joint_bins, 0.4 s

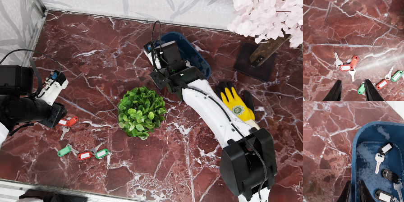R joints 35 137 112 -30 1 -15, 502 27 62, 50 31 -81, 69 -70 16, 10. L joints 9 80 60 -56 7 24, 286 324 129, 26 -8 -96, -29 -96 0, 34. Camera 158 15 766, 30 4 -95, 14 -99 1

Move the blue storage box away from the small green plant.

128 128 128 128 129 128 23 128 128 128 128 128 128 99
